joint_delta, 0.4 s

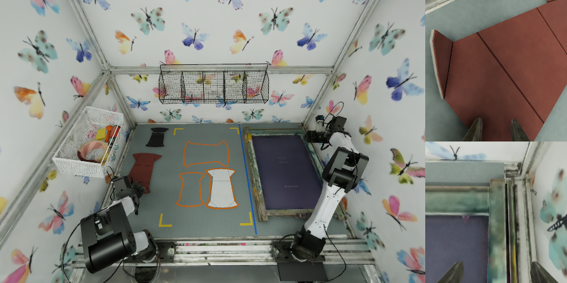R joints -27 137 114 -29 -18 -22, 560 -531 87, 67 1 -74, 1 -100 -1, 67. L joints 26 76 19 6 4 -28, 262 421 29, 59 22 -78, 68 -65 34, 30. Camera -112 48 870, 63 0 -78, -1 -100 0

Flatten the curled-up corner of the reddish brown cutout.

R500500500500500500499 L508479498540472499499
